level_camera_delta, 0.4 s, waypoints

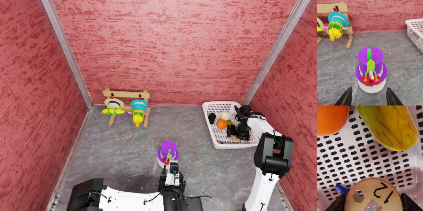R 472 824 532, 4 98 17, 97 0 -25, 65. L 61 678 277, 2 28 96, 100 4 -3, 40. Camera 888, 1 72 69, 100 -2 0

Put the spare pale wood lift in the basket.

R507518524509498498488 L500500500500501500501
